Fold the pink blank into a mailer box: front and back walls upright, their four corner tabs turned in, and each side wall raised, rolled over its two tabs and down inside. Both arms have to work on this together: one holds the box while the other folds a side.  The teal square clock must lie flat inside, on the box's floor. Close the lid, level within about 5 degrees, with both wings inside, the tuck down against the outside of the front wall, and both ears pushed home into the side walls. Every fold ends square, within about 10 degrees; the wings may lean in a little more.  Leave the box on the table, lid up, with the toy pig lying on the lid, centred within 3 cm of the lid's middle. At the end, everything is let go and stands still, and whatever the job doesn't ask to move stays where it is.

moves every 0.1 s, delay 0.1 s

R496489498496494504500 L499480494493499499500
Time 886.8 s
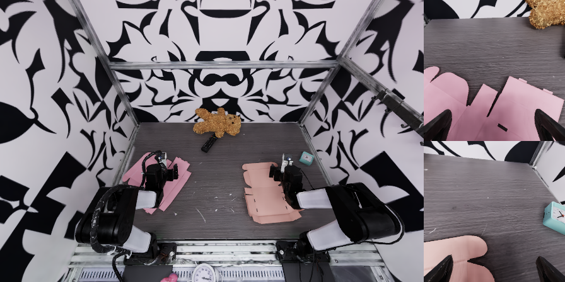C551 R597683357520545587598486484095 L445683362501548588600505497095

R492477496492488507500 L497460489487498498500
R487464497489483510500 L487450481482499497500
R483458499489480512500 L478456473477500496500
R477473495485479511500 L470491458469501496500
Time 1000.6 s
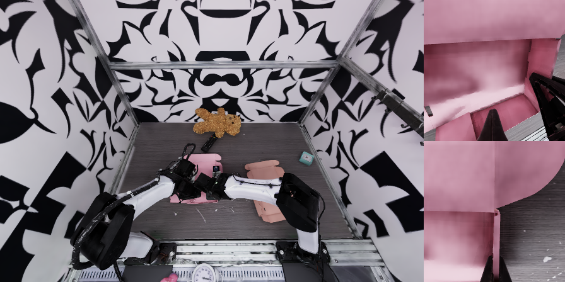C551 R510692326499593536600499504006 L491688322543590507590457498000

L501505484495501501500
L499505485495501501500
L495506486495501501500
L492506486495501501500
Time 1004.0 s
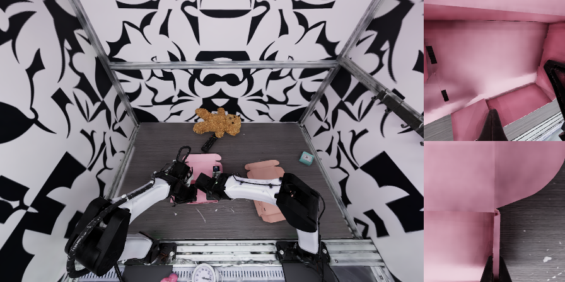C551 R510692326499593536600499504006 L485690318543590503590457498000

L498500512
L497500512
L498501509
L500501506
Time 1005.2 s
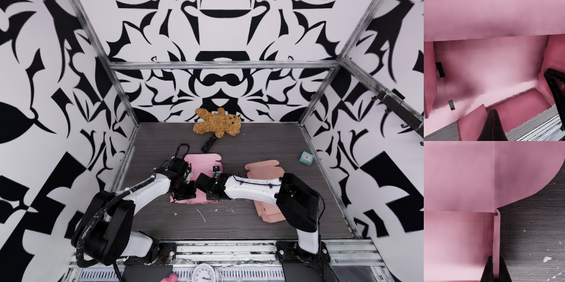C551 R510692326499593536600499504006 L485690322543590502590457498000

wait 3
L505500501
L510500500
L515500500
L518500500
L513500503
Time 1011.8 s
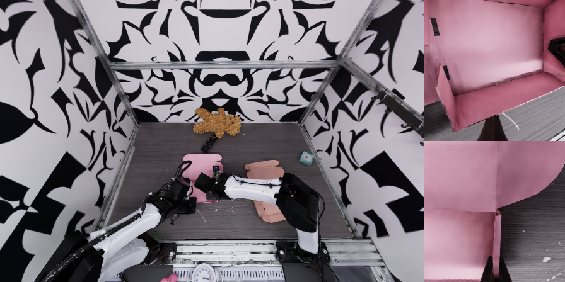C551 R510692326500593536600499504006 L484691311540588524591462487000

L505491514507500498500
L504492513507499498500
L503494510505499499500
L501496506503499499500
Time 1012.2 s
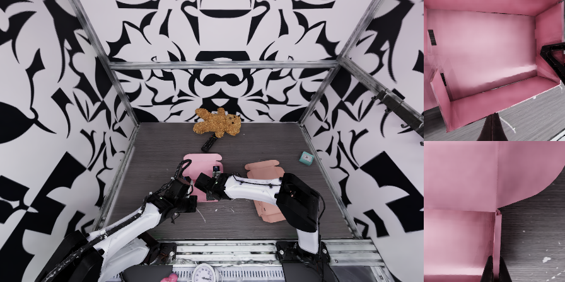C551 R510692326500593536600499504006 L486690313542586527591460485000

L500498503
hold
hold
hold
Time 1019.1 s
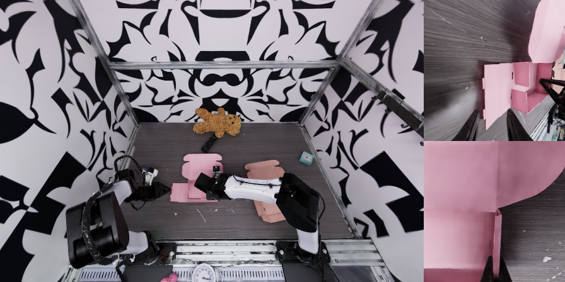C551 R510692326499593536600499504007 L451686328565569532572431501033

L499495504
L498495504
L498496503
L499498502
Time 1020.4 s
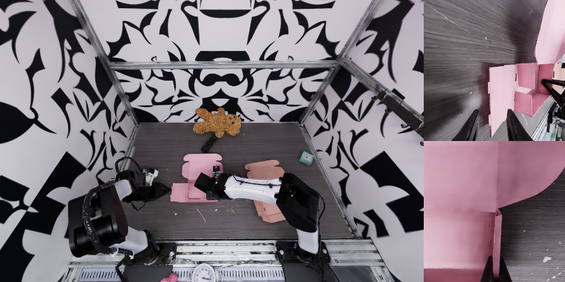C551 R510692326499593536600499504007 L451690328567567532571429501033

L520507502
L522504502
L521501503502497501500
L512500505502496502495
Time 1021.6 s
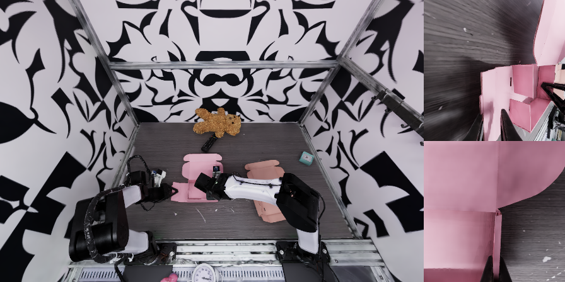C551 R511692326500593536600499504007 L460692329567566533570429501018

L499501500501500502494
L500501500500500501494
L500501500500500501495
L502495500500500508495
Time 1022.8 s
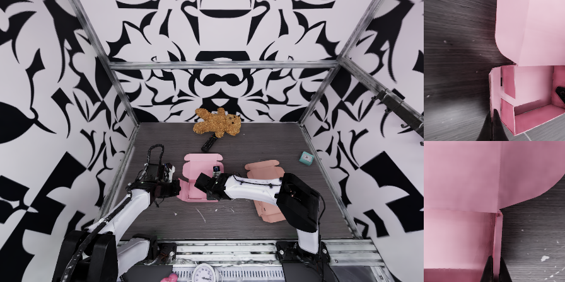C551 R511692326500593536600498504007 L468684329535587535593464497001

R498500501 L506497498496496521500
R498500501 L501499498496496519500
R498500501 L497501498496497514500
L496502498497497513500
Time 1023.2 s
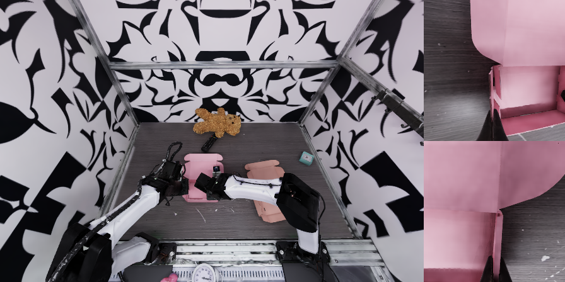C551 R511692326500593536600499504007 L472683329521591535598479497001

L498501499497497513500
L501501499497498513500
L501501499497498514500
L499501499497498513500
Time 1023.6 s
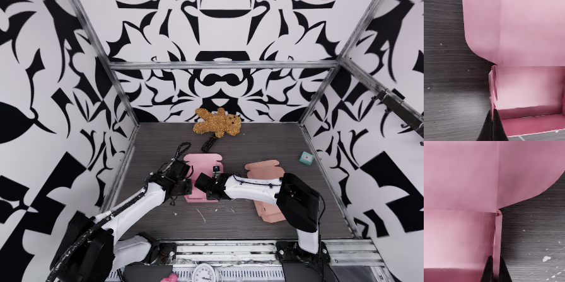C551 R511692326499593536600499504007 L473683329512593534599488498001

L497501499497498510500
L495501499497498507500
L494501499498498504500
L495501499498499504500
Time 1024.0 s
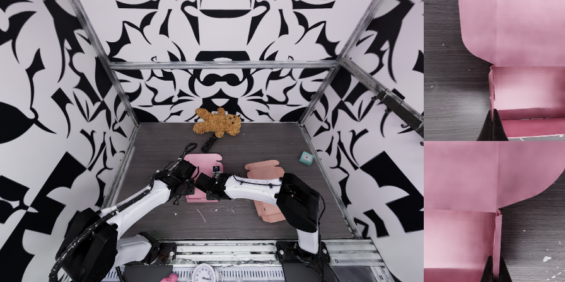C551 R510692326499593536600499504007 L474683329505594534600495498001

L495501499498499504500
L495501499498499504500
L496501499498499503500
L496501499498499503500
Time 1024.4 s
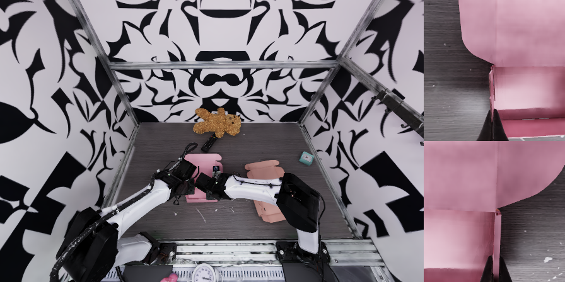C551 R510692326499593536600500504007 L474683329504594533600496499001

L497501499
L497501499
L498501499
L499501499
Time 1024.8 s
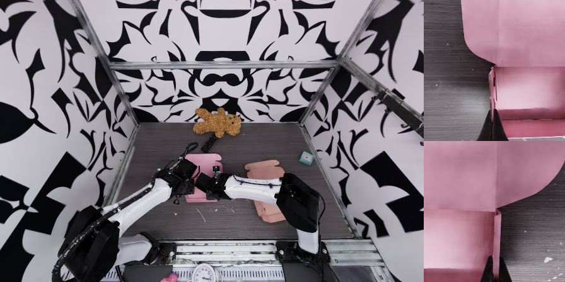C551 R510692326499593536600500504007 L473683329502595532600498499001

L499501499
L500501499
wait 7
L500501499500500499522
L500501499500500499522
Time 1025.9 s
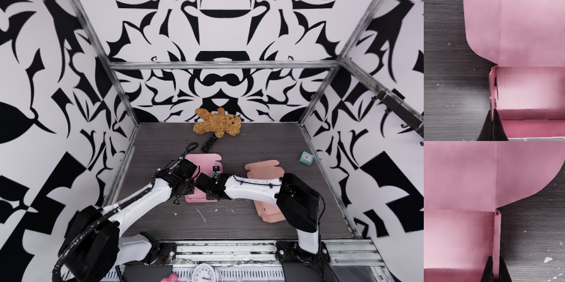C551 R510692326499593536600500504007 L473683329501595532600499500008

L501500500500501499515
L502499502
L502499502
L502499502
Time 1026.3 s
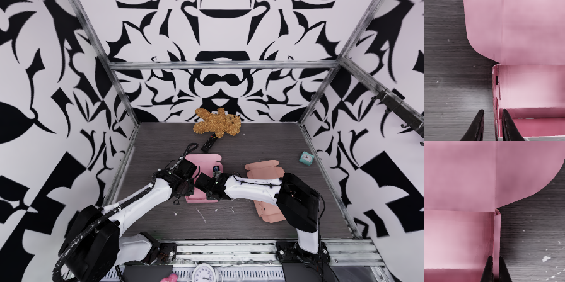C551 R511692326500593536600499504006 L473683328501595530600499500022

L501499502502501499523
L501499502502501499523
L501499503502501499513
L502497503
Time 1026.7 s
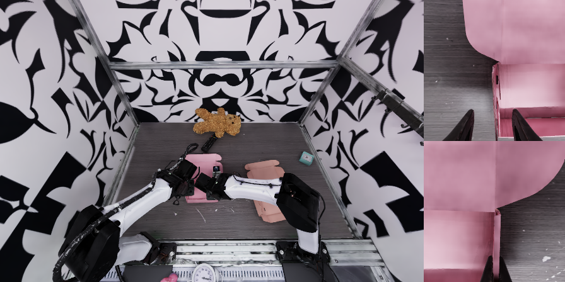C551 R511692326500593536600499504006 L473684328501595530600499499045

L502497503
L501497502
L502494500501502493500
L504491499501505486500
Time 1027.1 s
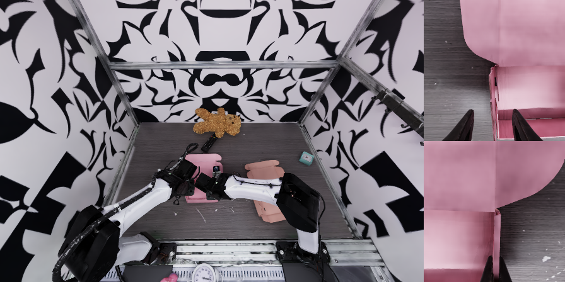C551 R511692326500593536600499504006 L473684329503595531600498498045

L505488498501507480500
L508487498501510478500
L512488497500512476500
L515488496500513476500
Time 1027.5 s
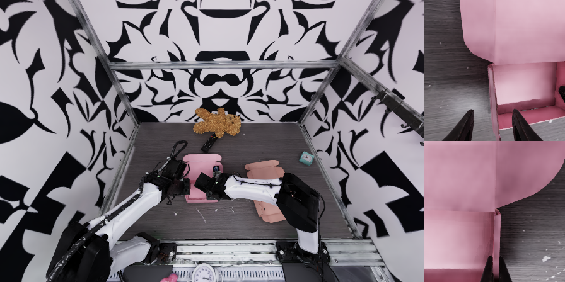C551 R511692326500593536600499504006 L473679328523592532597478493045

L520491497500511481500
L525492498501509487500
L527494500501506492500
L527496500501503495500
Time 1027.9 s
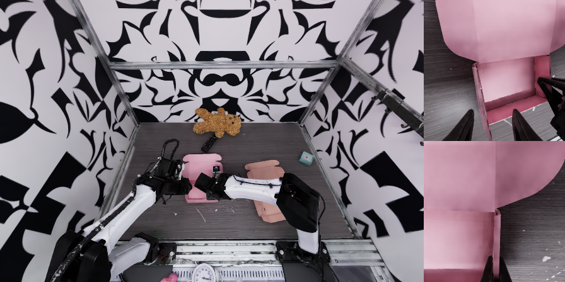C551 R511692326500593536600499504006 L477677327538587530592465486045

L525499502500501497500
L521501504
L517504506
L511502507500497499500
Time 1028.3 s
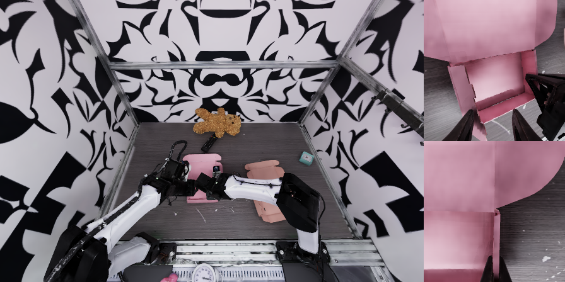C551 R511692326500593536600499504006 L484678326540587528591463483045

L507499508501497499500
L504498507501497499500
L503498506
L504499506
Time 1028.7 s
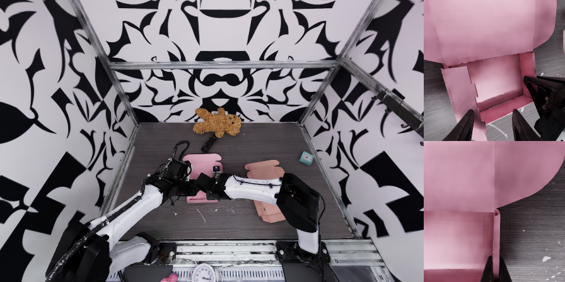C551 R511692326500593536600499504006 L485678326540587529591463484045

L503499505
L503499505
L503497504
L502497503
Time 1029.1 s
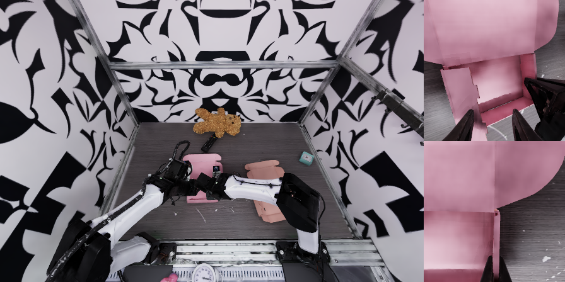C551 R511692326500593536600499504006 L485679327540587529592463485045

L502496503
L502496503
L502496502
L502497502
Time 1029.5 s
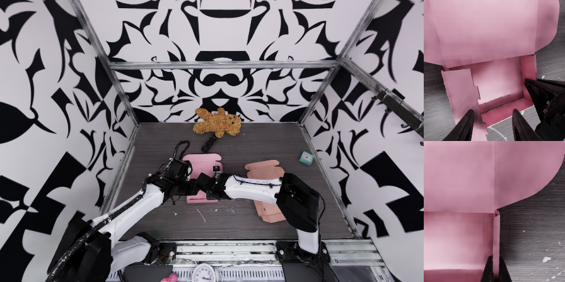C551 R510692326499593536600499504006 L485679327539587529592463486045

L502497501
L502497500
L502497500
L502497500
L502498500
L502498500
L502498500
L502498500
L502498500
L502498500
L500502500500503493495
L499506500501505488495
L499510499501506488494
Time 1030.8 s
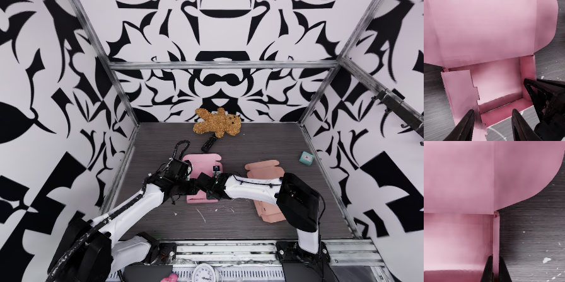C551 R510692326499593536600500504006 L486678328542586529591460485042

L496519496500505492494
L495520492498503498494
L493522492498502501494
L491526492497500503495
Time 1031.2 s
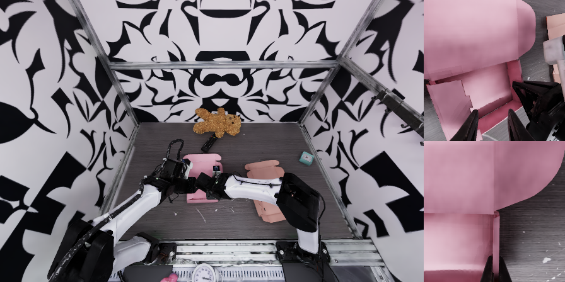C551 R510692326499593536600499504006 L488676330554578530584450479033

L489529491496499504500
L488531490495499504500
L487530491495499505500
L486529491495498505500
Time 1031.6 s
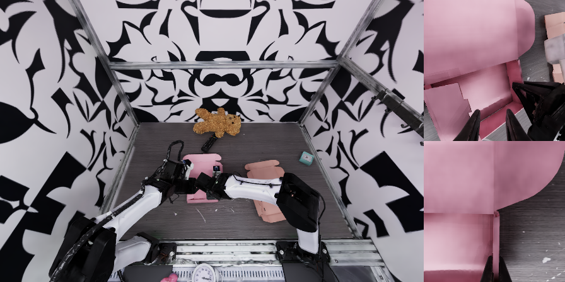C551 R511692326499593536600499504006 L488678329556578530583449478031

L485527491495498505500
L485525490495498505500
L485524490495498506500
L486524490495498506500
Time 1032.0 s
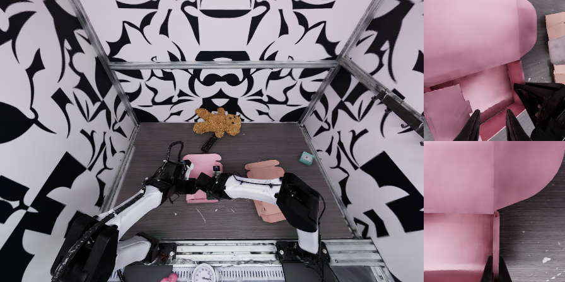C551 R511692326499593536600499504006 L488679330556577530583449477031

L486524489495498506500
L487521490495498506500
L491513495497498504500
L495505499499499503500
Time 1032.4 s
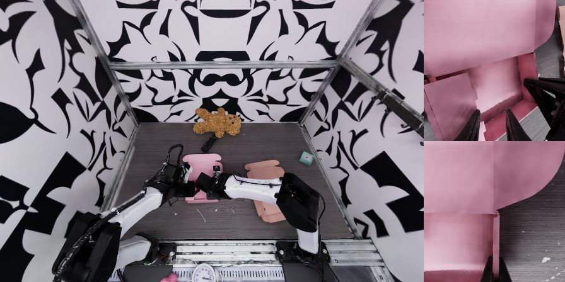C551 R511692326500593536600499504006 L486684327553580528585450480031

L497503498
L498502498
L499502498
L499501498
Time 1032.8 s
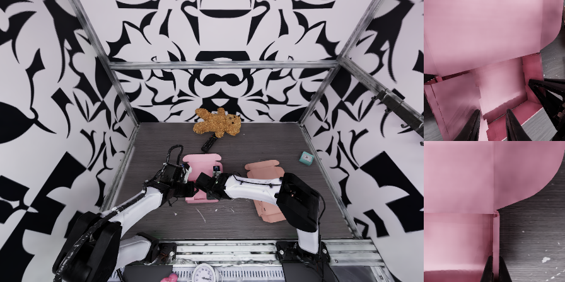C551 R511692326500593536600499504006 L485685328552581529586452480031

L500501498
L500501498
hold
hold
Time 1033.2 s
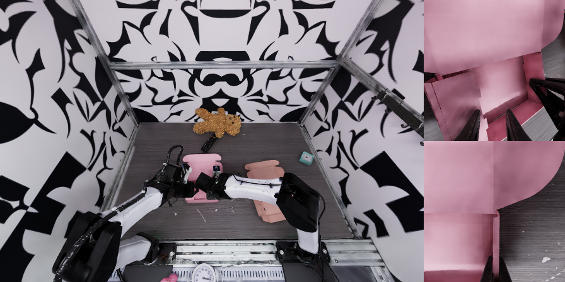C551 R511692326500593536600499504006 L485686327551581528586452481031

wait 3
L499489499501499500500
L498477498501498501500
L487474499502498502506
L478473503504497502506
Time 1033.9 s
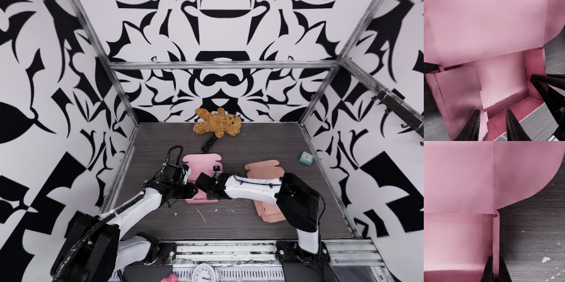C551 R511692326500593536600499504006 L483683325550582527587453482032

L467482504504498503509
L461491501503499504505
L473493500503502503500
L488501499503504501500
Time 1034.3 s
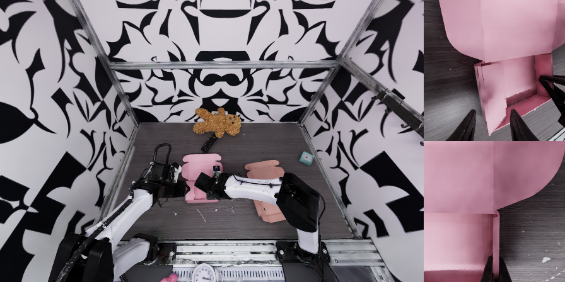C551 R511692326500593536600499504006 L470681327544584532590458488040

L500509499503505500500
L508514500503504499500
L511515503503502499500
L512507508505502498500
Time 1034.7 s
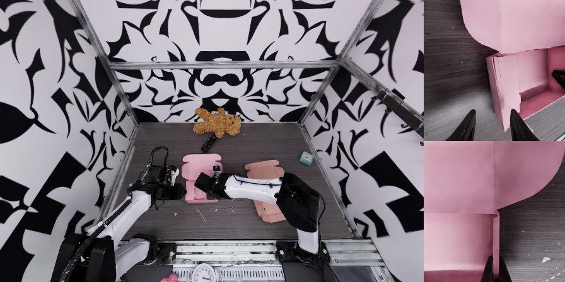C551 R511692326500593536600499504006 L470686324543585529590459486040

L514499511506501498500
L514495511506500498500
L515494510505499498500
L512495508503498499500
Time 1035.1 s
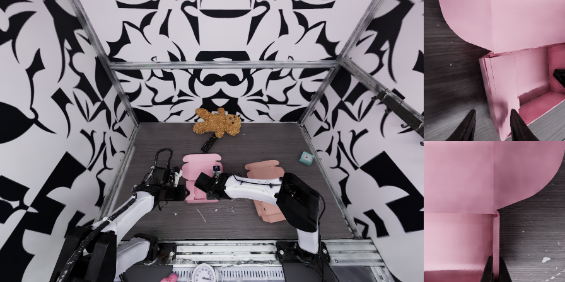C551 R511692326500593536600499504006 L474688325545584530589459482040

L511496508503498499500
L511497508502498499500
L512496508503498499500
L511495509503498499500
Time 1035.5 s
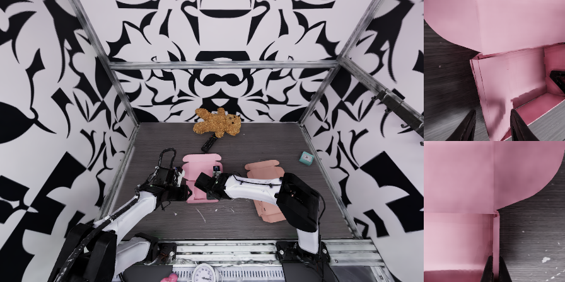C551 R511692326500593536600499504006 L476688325545585529590459483040

L508494509504499499500
L505494510504499499500
L504493509504499499500
L504493509504499498500
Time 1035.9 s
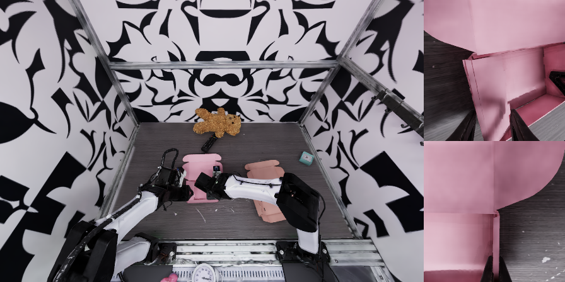C551 R511692326500593536600499504006 L477689325544585529590459483040

L504493509504499498500
L504493508503499498500
L504495506
L503495504
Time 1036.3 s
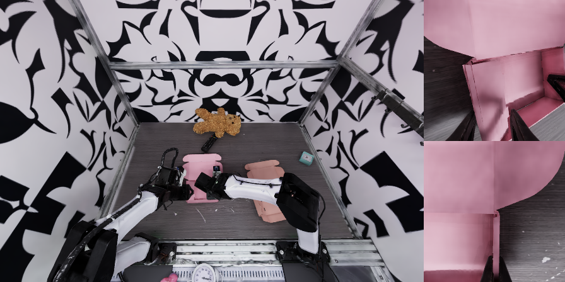C551 R511692326500593536600499504006 L478688326545584531590459484040

L502496504
L501496504
L501497503
L501498502
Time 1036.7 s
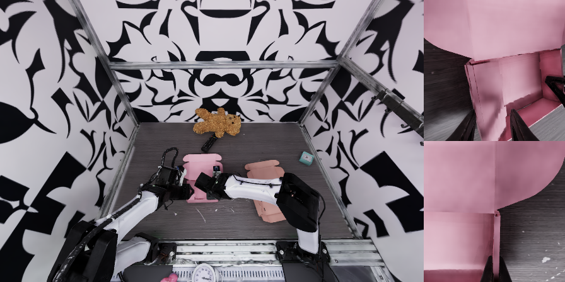C551 R511692326500593536600499504006 L478687326545583532589458484040

hold
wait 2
L499501500500500502495
L498503501500500503495
L497504502500498506492
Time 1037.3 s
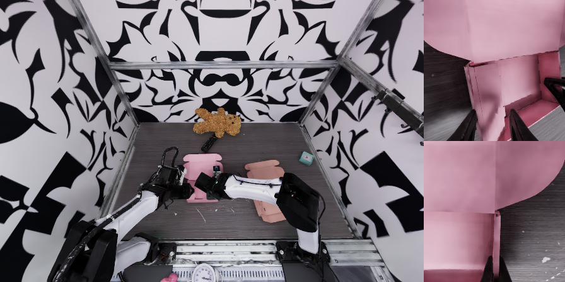C551 R511692326500593536600499504006 L478687327545583532589458483038

L497506502500497510492
L497508501500494515492
L497510500499492520500
R497500499 L495511499498491519492
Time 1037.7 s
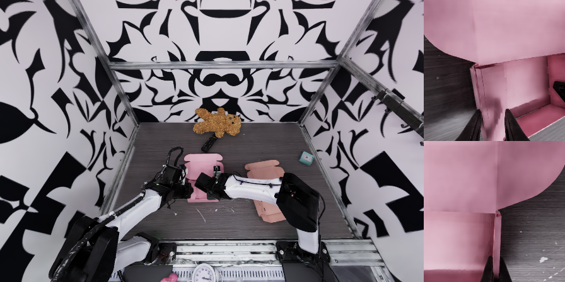C551 R512692326501593536600497503007 L479688328533588535594471485027

R496500499 L492512498498491517492
R495500499 L489513497497492514493
R495500499 L491511496497494510500
R495500499 L491508495497496507493
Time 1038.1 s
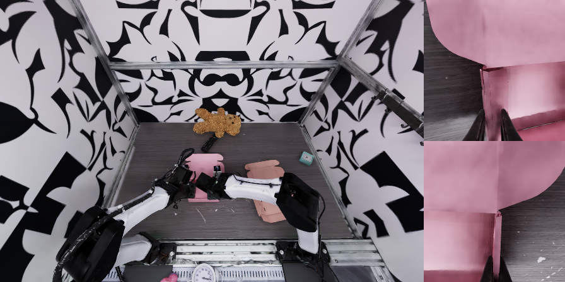C551 R512692326502593536600497503007 L478691330518591537598484491019

R496500499 L492505494498497504494
R496500499 L493504494498499503493
R497500499 L495504494
R498500499 L495504494498500501495
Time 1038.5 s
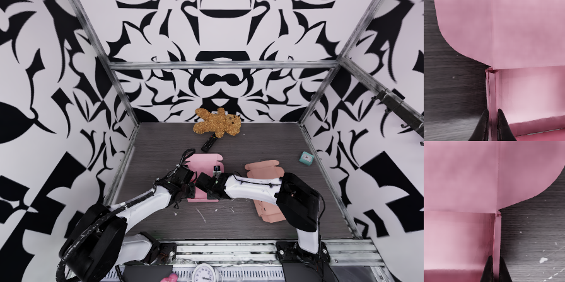C551 R511692327501593536600498503007 L476692330514592537599488493010

R498500499 L496504494
L497504493
L498504493
L499504493497501500500
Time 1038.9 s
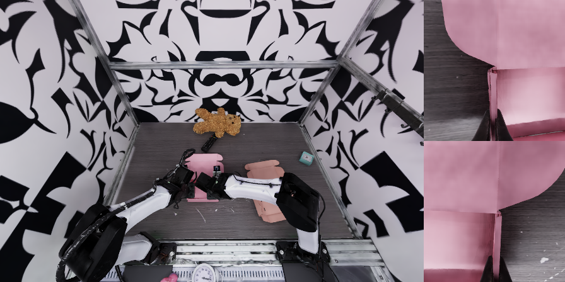C551 R511692326500593536600498503007 L475692330512592538599489495007

L499504493497501500500
L499504493497501499500
L498504493
L499504493497501500500
L500504493497502500500
L500504493
L500504493
L500504493
L500504493
L499504494
L499504494
L500504495
L500504495
L500504495
L499504495
L499504495
L499504495
L500503495
L499503495
L499503495
L500503495
L500503495
R500500501500500500508 L499503495
R500500501500500500508 L499503495
